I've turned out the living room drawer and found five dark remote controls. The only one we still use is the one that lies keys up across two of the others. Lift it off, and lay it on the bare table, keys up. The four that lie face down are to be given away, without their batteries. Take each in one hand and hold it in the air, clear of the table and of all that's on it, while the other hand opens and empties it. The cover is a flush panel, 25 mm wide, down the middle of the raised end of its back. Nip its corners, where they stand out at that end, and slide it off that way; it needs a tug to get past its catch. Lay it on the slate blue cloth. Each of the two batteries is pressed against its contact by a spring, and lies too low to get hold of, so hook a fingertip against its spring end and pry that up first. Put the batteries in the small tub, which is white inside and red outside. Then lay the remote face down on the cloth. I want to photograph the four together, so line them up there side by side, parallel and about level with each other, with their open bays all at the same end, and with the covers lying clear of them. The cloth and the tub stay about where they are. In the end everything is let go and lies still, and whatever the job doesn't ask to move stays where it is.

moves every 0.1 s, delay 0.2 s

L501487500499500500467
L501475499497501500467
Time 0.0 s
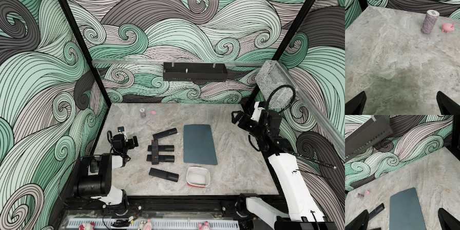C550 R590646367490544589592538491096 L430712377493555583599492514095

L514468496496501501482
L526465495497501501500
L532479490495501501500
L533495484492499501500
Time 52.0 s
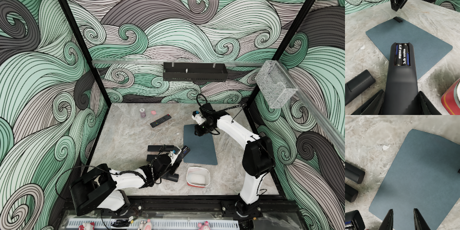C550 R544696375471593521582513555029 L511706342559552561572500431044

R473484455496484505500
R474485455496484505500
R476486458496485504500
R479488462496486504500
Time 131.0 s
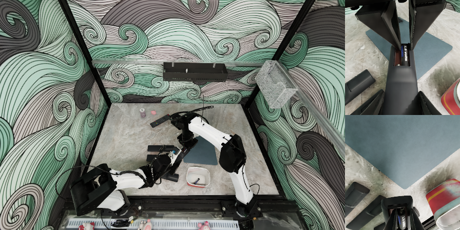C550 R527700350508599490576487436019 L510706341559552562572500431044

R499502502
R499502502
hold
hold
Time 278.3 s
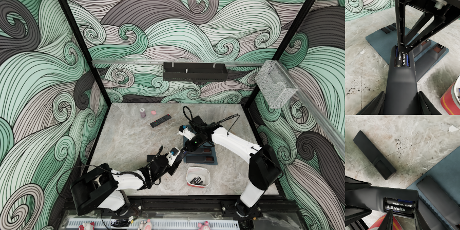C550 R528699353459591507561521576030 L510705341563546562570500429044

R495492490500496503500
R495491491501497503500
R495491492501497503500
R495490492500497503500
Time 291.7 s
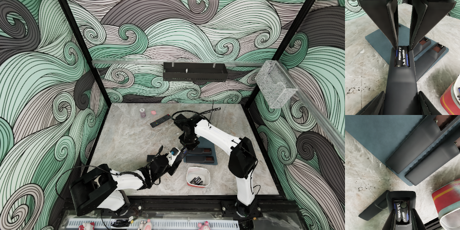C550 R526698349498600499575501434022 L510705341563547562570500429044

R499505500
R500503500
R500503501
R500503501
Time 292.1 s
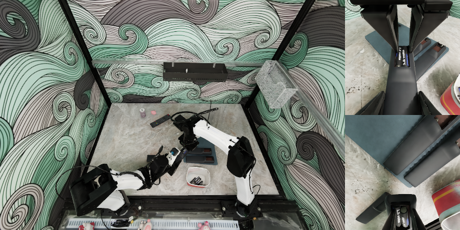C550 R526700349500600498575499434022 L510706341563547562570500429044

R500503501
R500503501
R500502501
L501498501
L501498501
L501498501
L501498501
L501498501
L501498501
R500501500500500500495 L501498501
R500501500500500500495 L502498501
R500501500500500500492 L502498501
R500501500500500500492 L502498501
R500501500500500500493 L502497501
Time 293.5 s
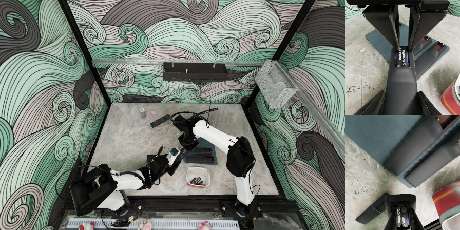C550 R526700349500600498575499434016 L510706341562548562570500429044

R500501500500500500495 L502497500
R500501500500500500495 L503497500
R500501500500500500495 L503497500
R500501500500500500495 L502497500
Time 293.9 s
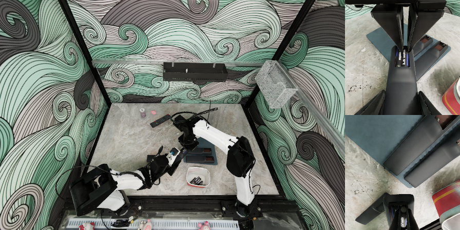C550 R526700349500600498575499434009 L510706341562548562571501429044

R500501500500500500495 L502497501
R500500500500500500506 L502497501
L502497500
L502497500
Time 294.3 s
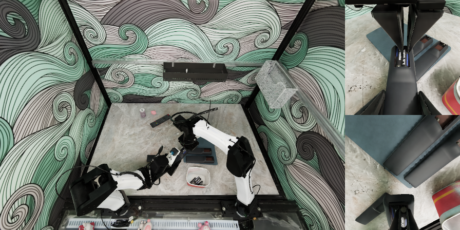C550 R526700349500600498575499434009 L510706341562548562571501429044

L502497500
L502498501
L502498501
L502497501
L502497500
L502497500
L502498500
L502497501
L501498501
L501498501
R501494501500500500504 L502498501
R502488502 L502498500
R502481503 L501498500
R501475503
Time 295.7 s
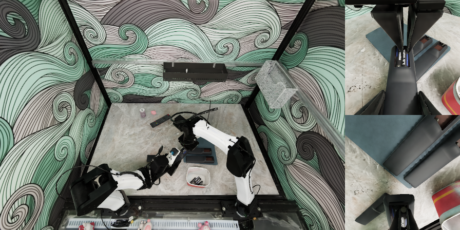C550 R527700349500600498575499434009 L510706341563547562570500429044

R501472503 L499502500
R501470502 L497506499
R506475492 L495511497497500504490
R512480481501499502500 L493514496497500505490
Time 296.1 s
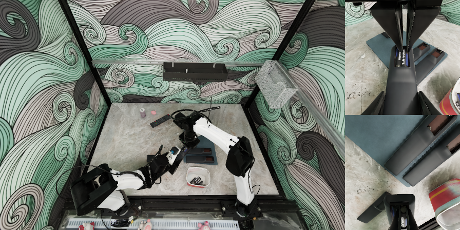C550 R528694350503600499575497433009 L512702343565542564570499429044

R522484468502499500500 L493515496497500505490
R525479461504499500500 L492515497497499505490
R525477463505499499500 L489513501498496505490
R524482455503499496500 L485513505499493506490
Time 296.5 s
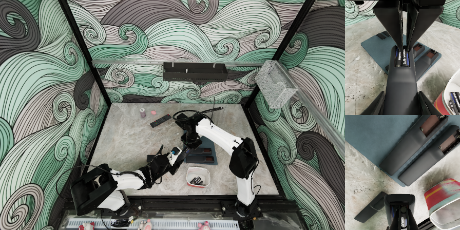C550 R531694346501600501574500433009 L515702340570542558565497424044

R523491450501499494500 L486511506499493505490
R517494456503500495500 L493508500499498503490
R512495459505501497500 L498505497
R508497461507502499500 L501502497
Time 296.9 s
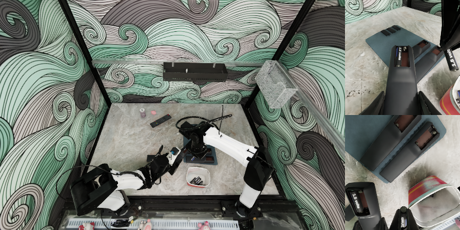C550 R538694331508600502576495435009 L510705342563546563571501429044

R506498463507503499500 L502500497
R503500463508503499500 L503499498
R501502464508504499500 L503499498
R502500474506504500500 L503500498
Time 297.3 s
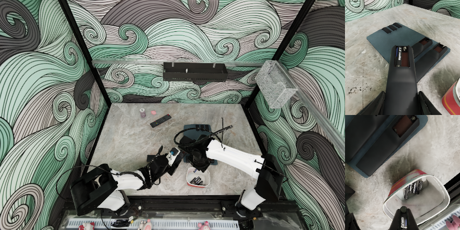C550 R539697319512599506577495436009 L510705342562546563571501429044

R501507490505504501500 L502499498
R499515503504504502500 L502499499
R502523505503503502500
R503525505502502502500
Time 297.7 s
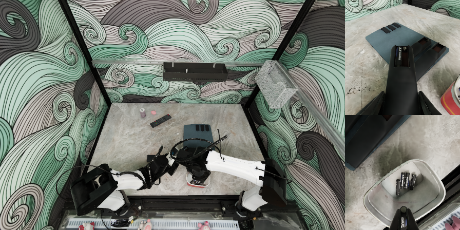C550 R539702312514599510576496436009 L510705341563546562570500428044

R503523504502502502500
R503517504502501502500
R503512502
R504509502
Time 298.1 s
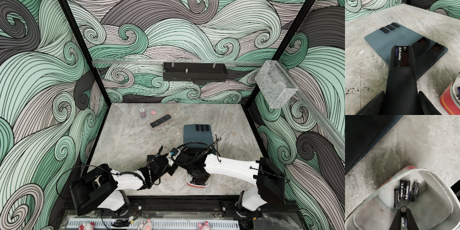C550 R540711312513599510576497435009 L511705341564546561569500428044

R505506501
R504504502
R504503501
R505503501
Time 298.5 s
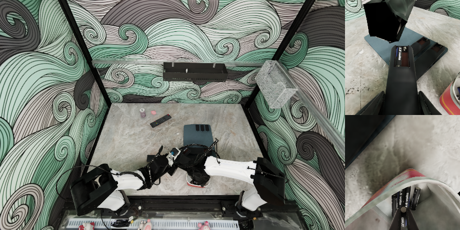C550 R541715312512599511576498435009 L511705341564546561569500428044

R506504500
R506501501
R505499501
R503496502
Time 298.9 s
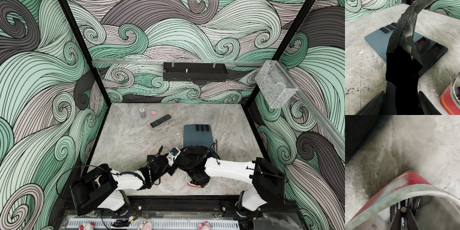C550 R542718311512599511576498435009 L511705341564546561569500428044

R503495501
R504495501
R504495501
R504495500
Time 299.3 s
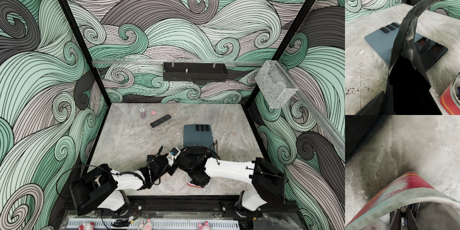C550 R542718312511599512575499434009 L511705341564546561569500428044

R504495500
R503496499
R501496500
R500496500
R499497500
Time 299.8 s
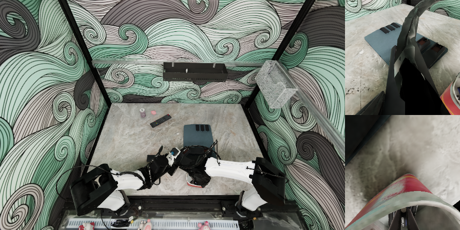C550 R543718312513599511575498434009 L511705341564546562569500428044

R498498501
R498499501
R498499501
R498499501
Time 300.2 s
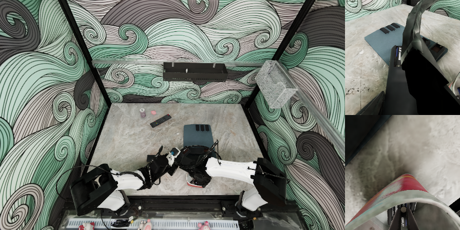C550 R543717312513599511575498434009 L511705341564546562569500428044

hold
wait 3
R499501500500500500514
R499501500500501500509
R499501500500501500505
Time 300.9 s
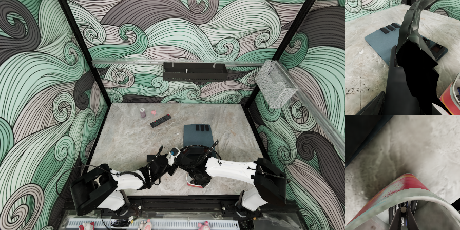C550 R543717312512599512575498434012 L511705341564546562569500428044

hold
hold
hold
hold
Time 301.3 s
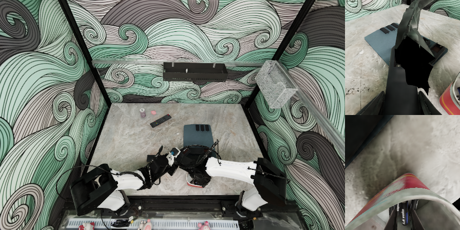C550 R542717312512599512575499434018 L511705341564546562569500428044

hold
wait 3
R499487499500500500492
R499474498500499500492
R497455499501499503500
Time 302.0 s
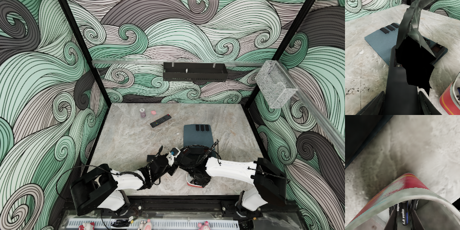C550 R542716312512599512575499434015 L511705341564546562569500428044

R499442499502499505500
R498448510504498509500
R497462520504497511500
R496477526503496510500
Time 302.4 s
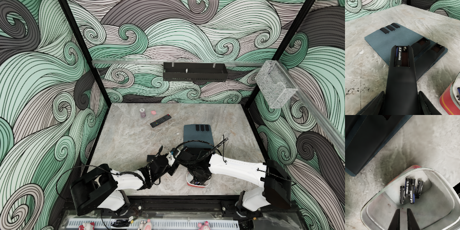C550 R538701314504599516575508434011 L511705341564546562569500428044

R490485532504494512500
R481486535505492515500
R477487539506492518500
R472488541507491519500
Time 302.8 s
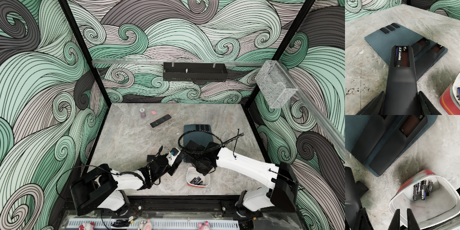C550 R539696324496598520573517434011 L511705341564546562569500428044

R468490541508491519500
R468492537507491518500
R470492530507492516500
R471495523506493515500
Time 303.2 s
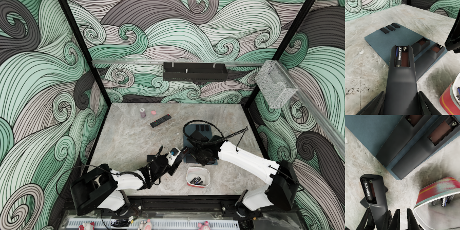C550 R534695336482595525571530437011 L511705341564546562569500428044

R471497517506493514500
R473500514506494512500
R478503512505494511500
R482505509504495509500
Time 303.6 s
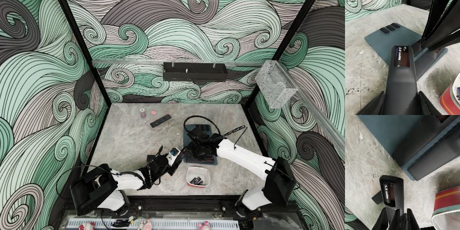C550 R529695341472592528570540440011 L511705341564546562569500428044

R483505507503495508500
R484504507503496508500
R484504507503496508500
R485504506503496507500
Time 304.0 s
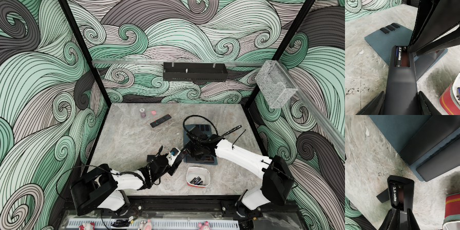C550 R526697343468590530569544442011 L511705341564546562569500428044

R487502505503496506500
R489500504503496506500
R491499503502496505500
R492499502502496504500
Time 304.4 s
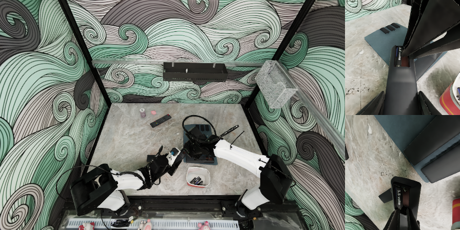C550 R524698344465589531568546443011 L511705341564546562569500428044

R493499502502497504500
R493499502502497504500
R494500501501497504500
R496499501501498502500
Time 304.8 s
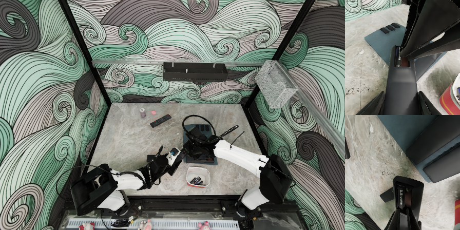C550 R523699344463588531568548444011 L511705341564546562569500428044

R498499501
hold
hold
hold
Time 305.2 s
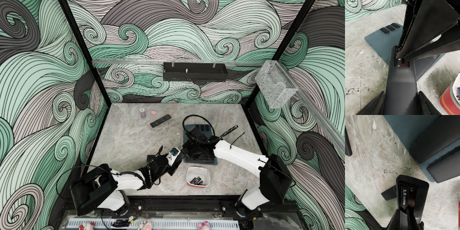C550 R522698345461587531568550446011 L511705341564546562569500428044

hold
R501503499499501500500
R501505499498502500500
R500508501497502499500
R498509502497502499500
R498508503497502499500
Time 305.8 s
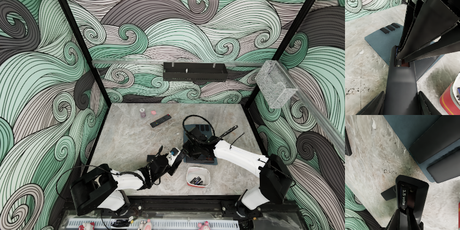C550 R522699344461587530568549446011 L511705341564546562569500428044

R497505504
R497505504498502499500
R497504503498502499500
R498504503498502498500
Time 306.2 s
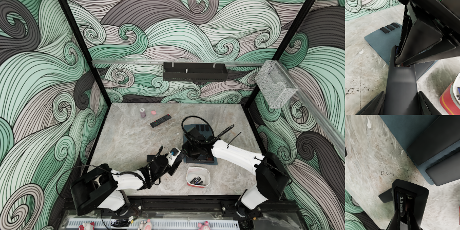C550 R522702345462588529568548445011 L510706341564547562570500428044

R499505503498502498500 L502497500
R499504502498502498500 L502497499
R500503501498502498500 L502496499
R501502500498502498500 L502496499
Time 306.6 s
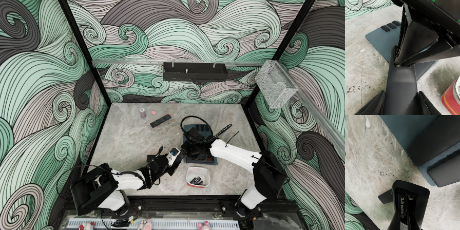C550 R521703346462588528569547444011 L510706341563548562570501429044

R502502500498502498500 L502496499
R502502500498502498500 L502496499
R502502500498502498500 L502496499
R502502500 L502496500
